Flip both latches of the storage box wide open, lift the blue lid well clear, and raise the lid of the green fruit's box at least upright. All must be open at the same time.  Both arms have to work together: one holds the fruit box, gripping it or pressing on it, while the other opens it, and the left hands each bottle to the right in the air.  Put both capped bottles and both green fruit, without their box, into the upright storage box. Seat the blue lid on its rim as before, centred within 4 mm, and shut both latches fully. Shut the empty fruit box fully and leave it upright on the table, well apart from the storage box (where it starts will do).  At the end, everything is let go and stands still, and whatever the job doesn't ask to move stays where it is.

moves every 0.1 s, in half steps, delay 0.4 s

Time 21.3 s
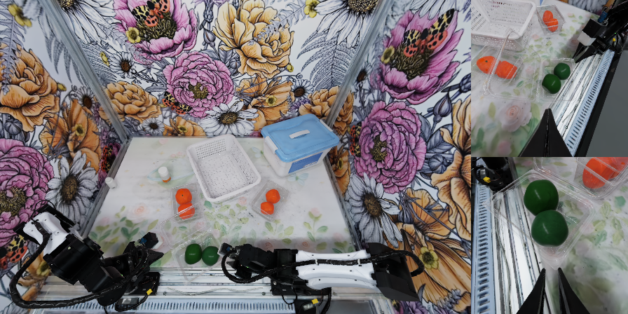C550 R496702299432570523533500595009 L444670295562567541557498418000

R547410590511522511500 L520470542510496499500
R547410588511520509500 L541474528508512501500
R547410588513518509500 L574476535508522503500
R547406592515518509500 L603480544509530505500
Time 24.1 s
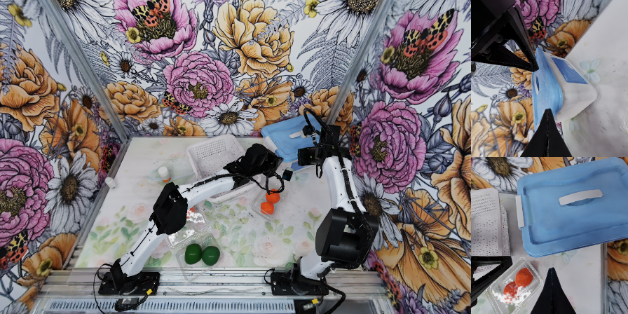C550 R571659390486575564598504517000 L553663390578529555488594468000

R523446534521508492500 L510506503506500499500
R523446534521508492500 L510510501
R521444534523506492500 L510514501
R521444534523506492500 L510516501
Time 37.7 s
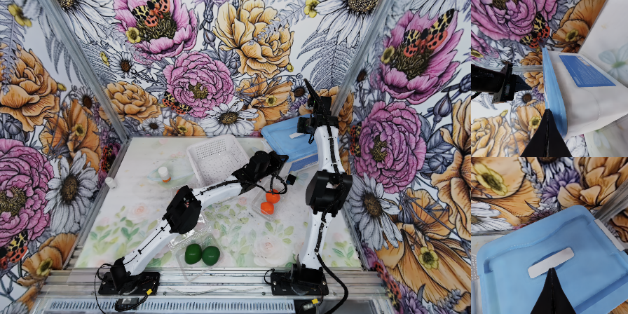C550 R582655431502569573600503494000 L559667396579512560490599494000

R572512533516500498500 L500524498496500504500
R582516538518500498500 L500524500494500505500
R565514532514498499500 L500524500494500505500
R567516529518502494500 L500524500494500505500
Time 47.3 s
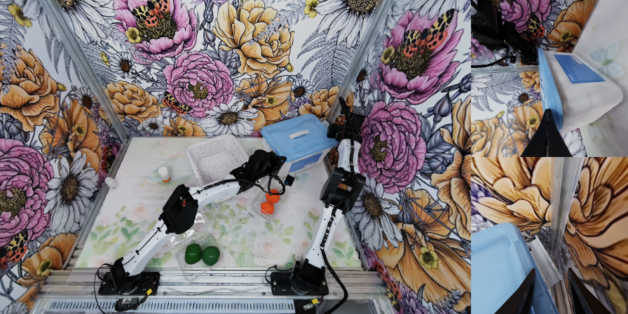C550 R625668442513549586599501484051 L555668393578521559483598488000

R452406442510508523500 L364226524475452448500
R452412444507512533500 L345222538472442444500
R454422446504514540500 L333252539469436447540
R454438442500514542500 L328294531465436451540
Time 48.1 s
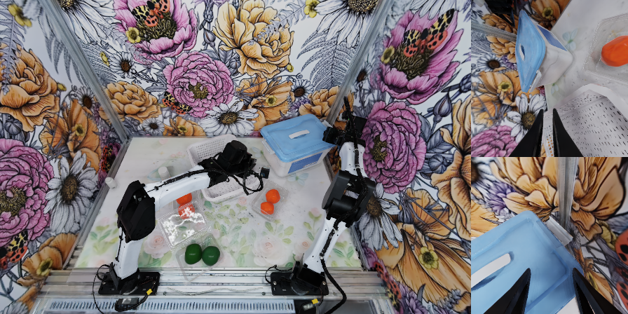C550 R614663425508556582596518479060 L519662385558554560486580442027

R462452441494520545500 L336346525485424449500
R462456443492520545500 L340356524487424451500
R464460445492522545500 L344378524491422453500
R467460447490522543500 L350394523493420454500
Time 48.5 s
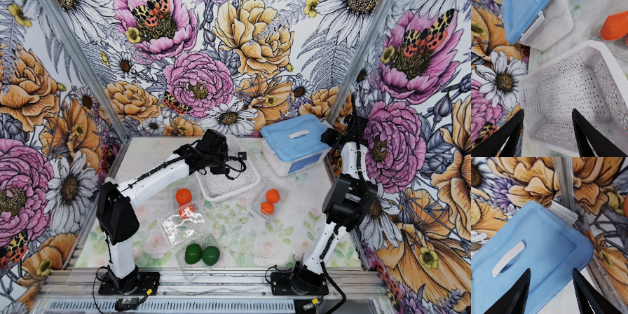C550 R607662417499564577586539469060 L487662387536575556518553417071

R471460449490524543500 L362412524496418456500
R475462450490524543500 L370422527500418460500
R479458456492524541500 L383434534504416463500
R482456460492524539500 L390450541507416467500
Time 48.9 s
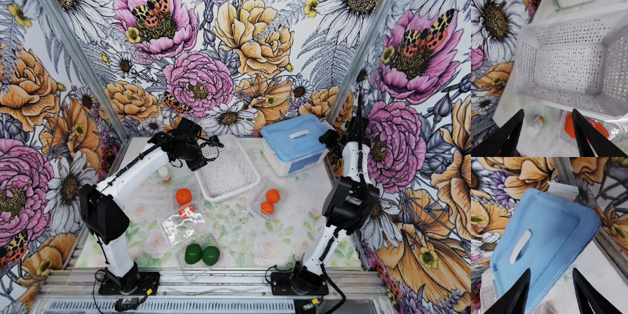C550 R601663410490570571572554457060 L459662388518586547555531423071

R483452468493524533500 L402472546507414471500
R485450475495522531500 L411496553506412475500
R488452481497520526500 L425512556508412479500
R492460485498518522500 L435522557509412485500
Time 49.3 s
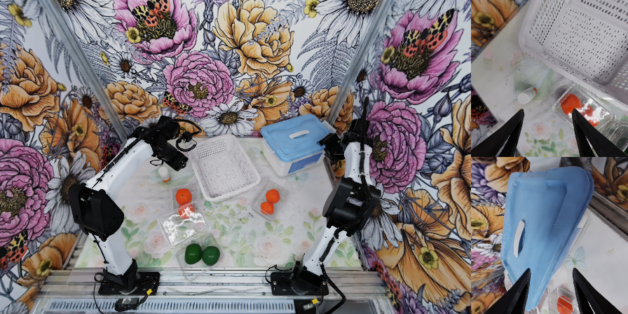C550 R598665405482574565556562445060 L439667386506593535583515445071

R497466488498516518500 L449518557515420488500
R499472490500514516500 L458516559517426492500
R501472494501510510500 L468496561524442496500
R502476498503508506500 L475480567530454497500
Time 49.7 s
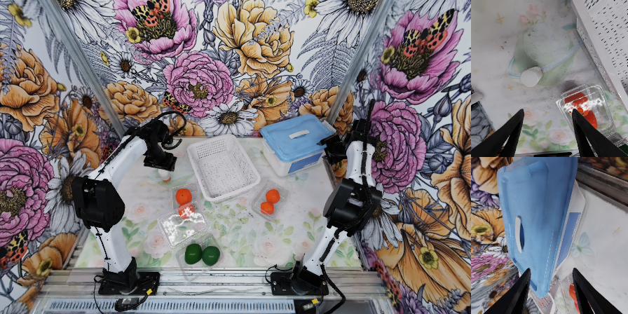C550 R596664401476575561540565435060 L424678385499598518599504484071

R502476500504506504500 L481460570536470498500
R504476502506504501500 L485446570540480500500
R504476502506504499500 L487438570542488500500
R506476501506502497500 L487438572542492500500
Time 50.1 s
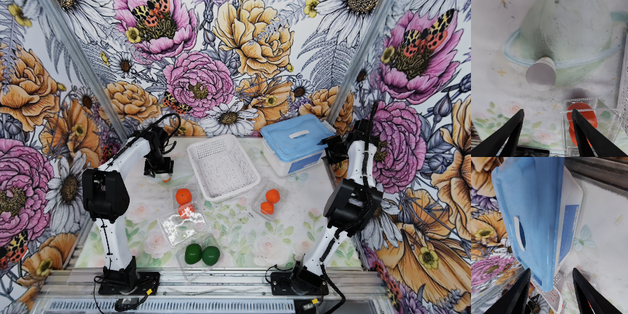C550 R595663400473576560531565431060 L419691384495600504599504515071

R506478501506502497500 L487438570542494500500
R506480501506502497500 L487438572542494500500
R502486500 L491440567540496500500
R500488500 L496440563538498500500
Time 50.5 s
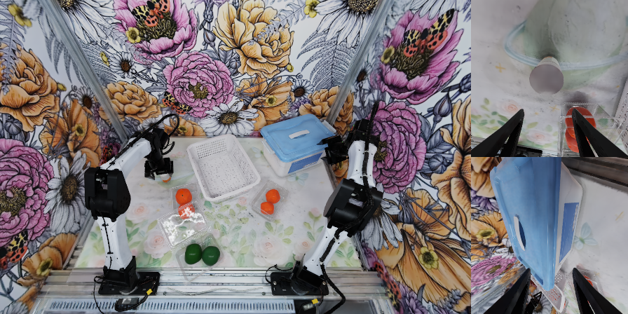C550 R595663400472575560529566430060 L418692384495600502597505523071

R500488500 L501446552532498499500
R500488500 L502464538524500500500
R500488500 L502486524514500499500
R500490500 L503504512
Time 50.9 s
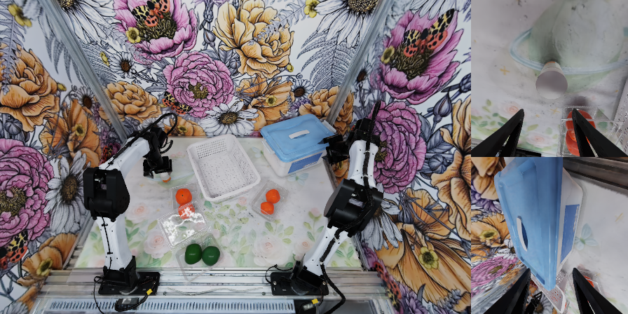C550 R596662400473575561528566431060 L417691386494600507597504526071

R500490500 L502510504
R500494500 L502512498
L502512496
L501512494
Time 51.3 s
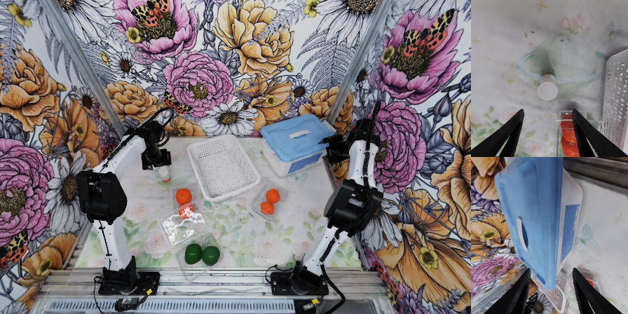C550 R596661400473575561528567431060 L417683392494598521596500527071

R500504500 L501512494
R498504500 L501512494
R500504500 L502510496
R498504500 L502508496
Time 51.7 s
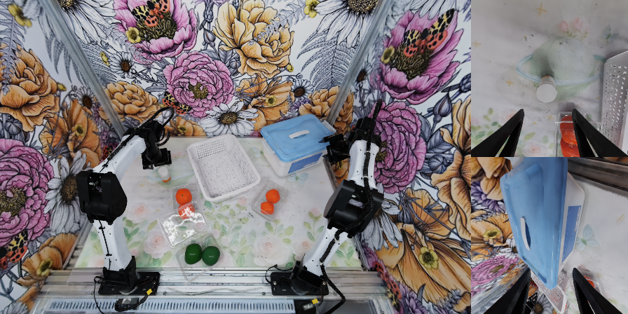C550 R596660400474574562529567432060 L417683393494598521596500527071

R498504500 L502506498
R500504500 L502506498
R500504500 L502506498
L502506498
R500504500 L502506498
R500504500 L502504500
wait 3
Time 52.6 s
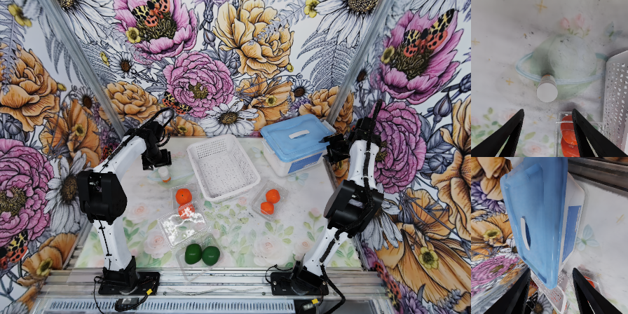C550 R596660400474574562529567432060 L417684392494598520596500527071

hold
hold
hold
hold
R491516511
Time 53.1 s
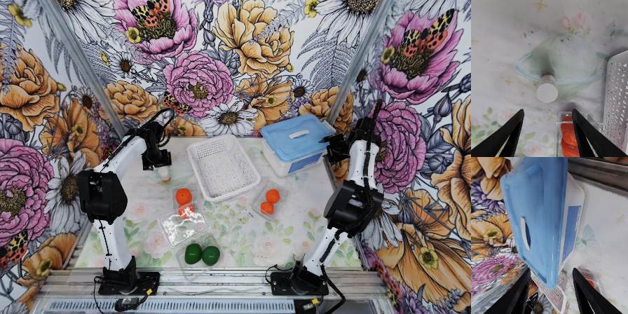C550 R596660400474574562529567432060 L417685392494598520596500527071

R482526522
R479538530
R474546537
R481540532
R493540527
R498542522498506498500
R502536516498506498500
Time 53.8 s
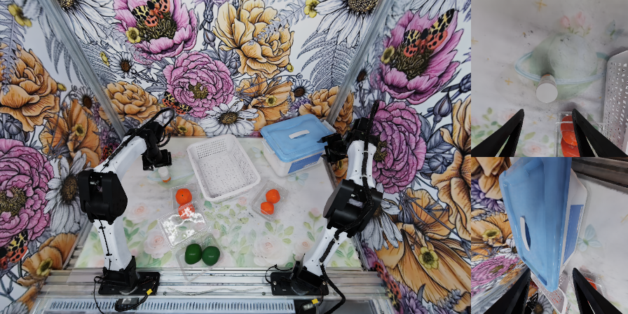C550 R594662402473573562529568433060 L417685392494598520596500527071

R498538516
R498534518
R498536518
R497532514
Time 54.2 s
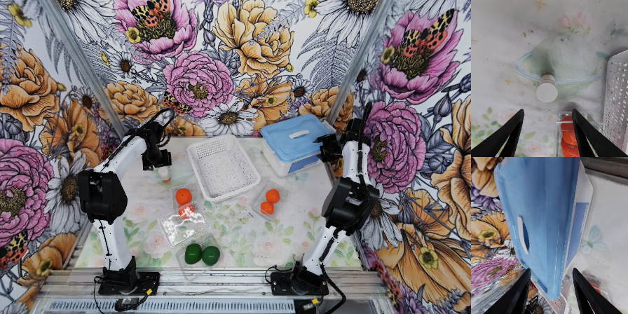C550 R592665405473573563529568433060 L417685392494598519596500527071

R497534512
R497534512
R497538514
R497536512
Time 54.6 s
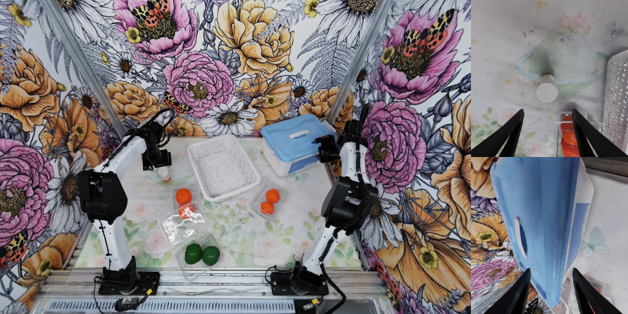C550 R591667406474573563528568433060 L417685392494598519596500527071

R497532510
R499526508
R499522508
R497524506
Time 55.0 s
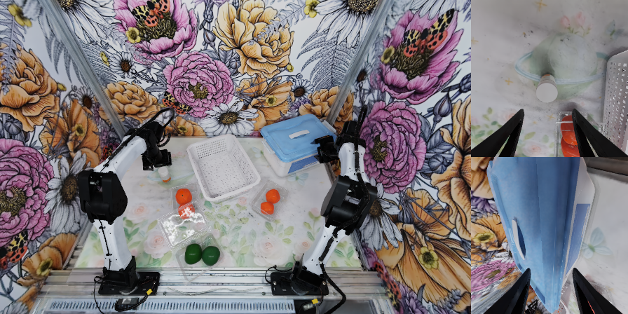C550 R591670407474573563528568433060 L417685392494598520596500527071

R496522504496500500478
R498514502496500500478
R502504502498500500488
hold
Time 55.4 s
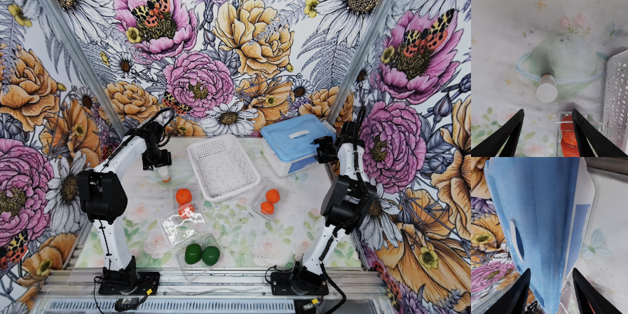C550 R591671408474573563528568433060 L417685392494598520596500527071

hold
hold
R502498500500500500462
R502498500500500500462
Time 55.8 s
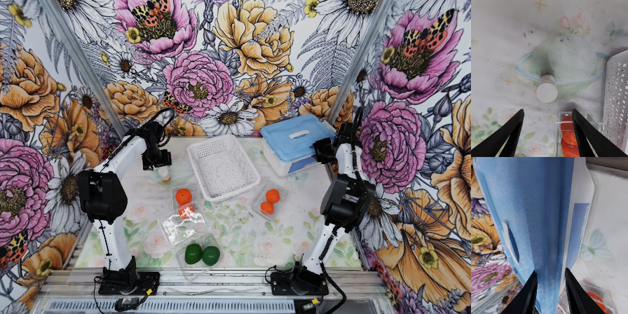C550 R591673408474574562528567431038 L417685392494598520596500527071

R501506494496502500471
R499506494498500500471
R499506494498500500471
R499506494
R499506494
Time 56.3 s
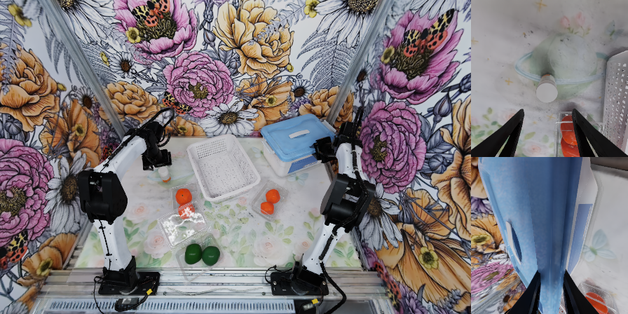C550 R590672409474573563528568433030 L417685392494598520596500527071

R499506494
R499506494
R499504494
R499504494
R499504494
R501504494
R499502494
R499502494
R499502494
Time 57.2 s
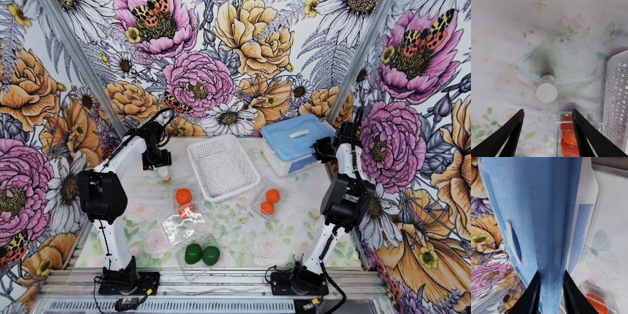C550 R590672409473573563528569433030 L417685392494598520596500527071

R501502494
R499502494
R500502496
R500500496
R502500496
R502500496
R500502496
R500502496
R500500496
R500502496
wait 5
R502500496
R503500494
R501500494
R499500494
R500492496
R500486498
R500468498
R500450496
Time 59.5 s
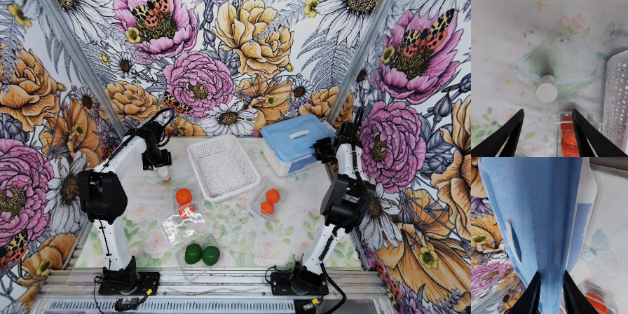C550 R590672408474573563528568433030 L417685392494598520596500527071

R503428490
R507412485506498501490
R505424493510498503490
R505438506515500505490
R502446518519500504490
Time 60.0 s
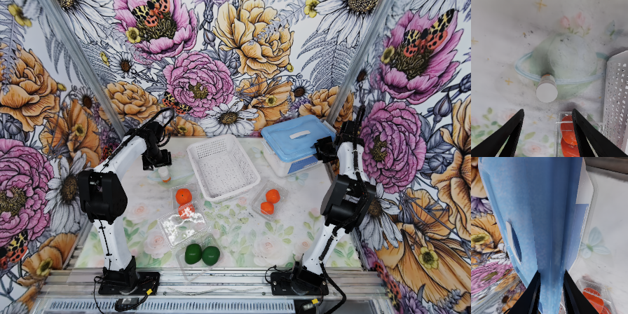C550 R591670406475576560529565430030 L417685392494598520596500527071

R500448522521500506490
R500446524520500504490
R500446524520500504490
R500450522520500504490
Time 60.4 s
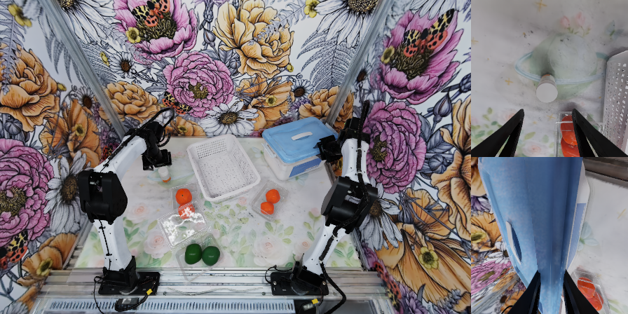C550 R592666402476579556530561427030 L417685392494598520596500527071

R501454526520500504490
R499456526520498502490
R501458526520498500490
R500468522518496498490
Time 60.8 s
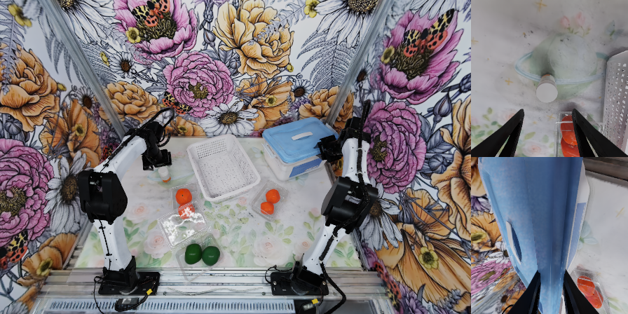C550 R592665401475579555528561426030 L417685392494598520596500527071

R500480518514496497490
R501486510510498497490
R501492506506498495490
hold
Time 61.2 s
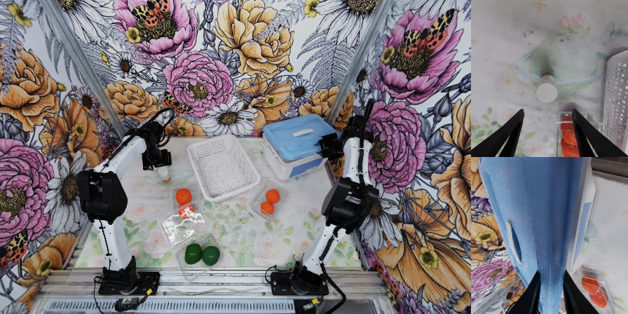C550 R592662403474576559526564428030 L417685392494598520596500527071

R500504498
R498508498
R498510498
R500510498
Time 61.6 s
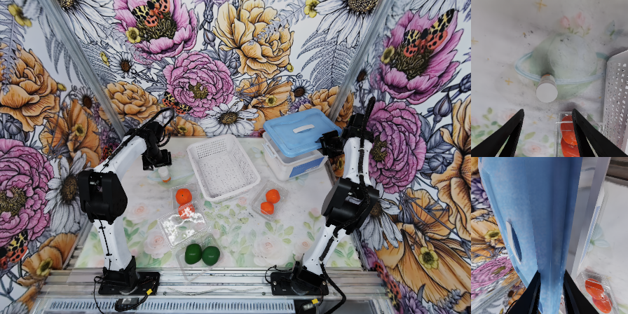C550 R592659405474573563528568432030 L417685392494598520596500527071

R500510498
R502510498
R500508498
R502508498
R502506498
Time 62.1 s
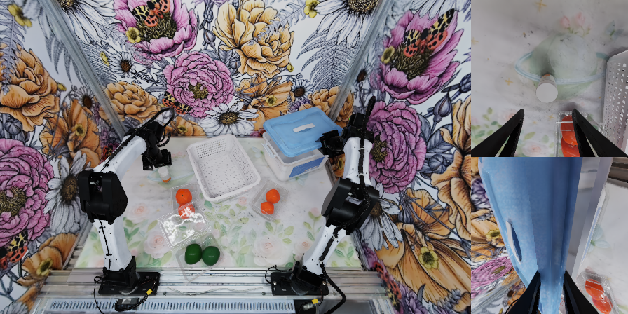C550 R592659405474573563528568433030 L417685392494598520596500527071

R502504498
hold
hold
hold
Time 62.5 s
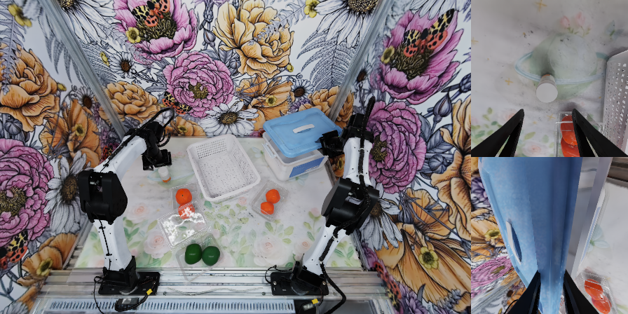C550 R592660405474573563529568433030 L417685392494598520596500527071

R481490488
R461480476500500502490
R427462455502500504490
R396442446506498503490
R371444453508498503490
R364456465508500503490
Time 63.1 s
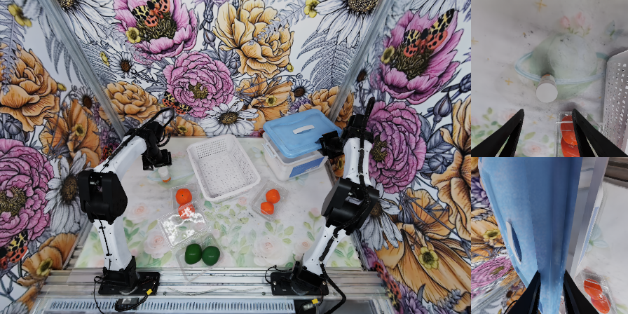C550 R591661403474574562528567431030 L417685392494598520596500527071

R367480479504504504490
R374498486500508504490
R378502490500510502490
R380498490502512502490
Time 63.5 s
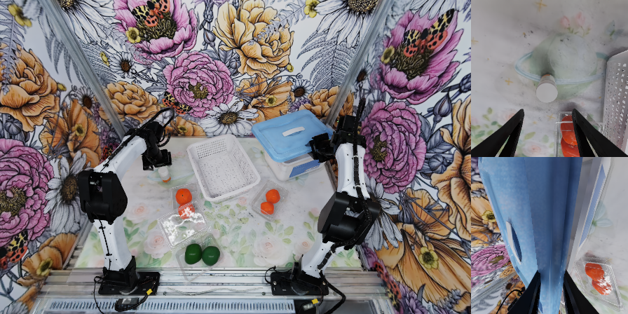C550 R574653394472573562531568434030 L417685392494598520596500527071

R380492488504512502490
R378490490506514501490
R380498490506514501490
R381504492506516503490
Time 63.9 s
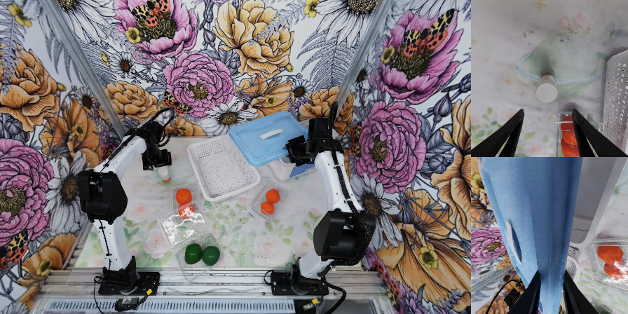C550 R550653388469574560533568434030 L417685392494598520596500527071

R383508494504516504490
R385506495506518503490
R383508500506518501490
R380518502506518501490
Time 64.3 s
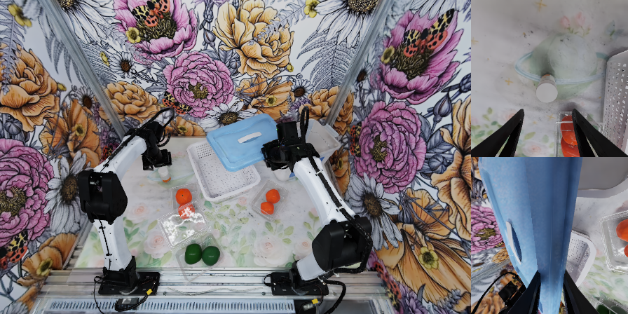C550 R527653383467574559535568435030 L417685392494598520596500527071

R407550513504518500490
R434566521506518501490
R473582529508518501490
R495598531508518501490
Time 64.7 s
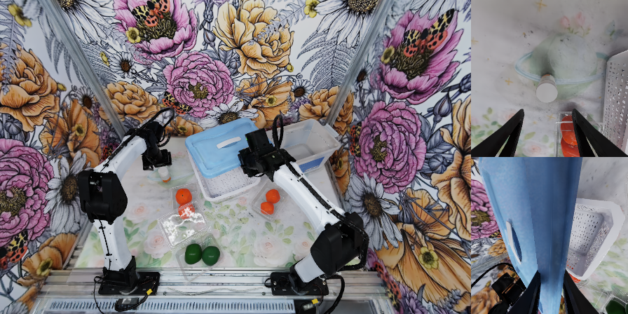C550 R503656376466574558535568435030 L417685392494598520596500527071

R499604532508516499490
R495600533508512501490
R491578533510510503490
R491562531512510503490
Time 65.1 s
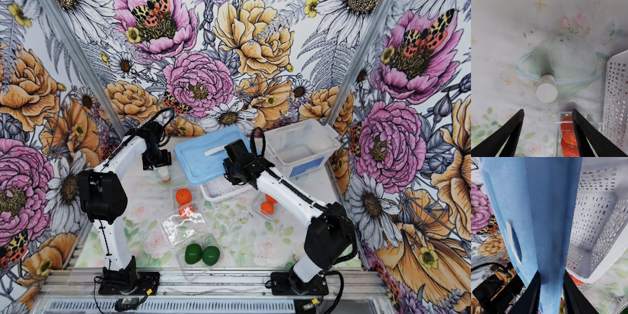C550 R495665375466574558534567434030 L417685392494598520596500527071

R493542531513510505490
R493532529512510503490
R496524524508508501490
R498518520506508499490
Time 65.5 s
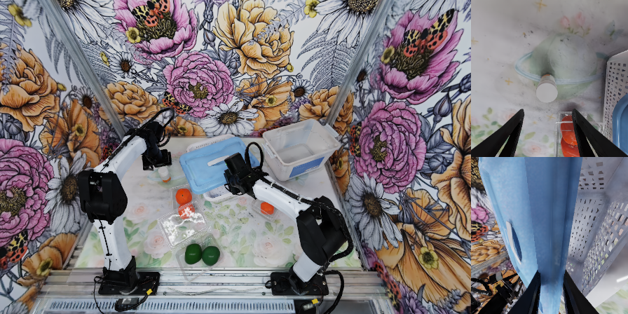C550 R495682375469575558534566432030 L417685392494598520596500527071

R500516518504508498490
R502516516504508498490
R503516514504508498490
R503516514504508498490
